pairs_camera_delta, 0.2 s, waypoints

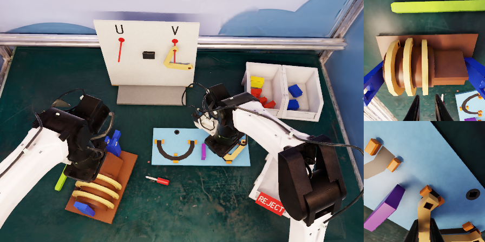R 117 85 902, -3 48 88, 72 -60 35, 13. L -226 127 769, -3 47 88, 28 -84 46, 21. Camera 859, 3 -48 -88

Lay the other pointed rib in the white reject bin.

R: position x=+6 y=-17 z=-34 rotation rx=-0.1 ry=-1.1 rz=-1.5 grip=-13 | L: position x=-2 y=+16 z=+27 rotation rx=-0.5 ry=-0.3 rz=+0.0 grip=-1
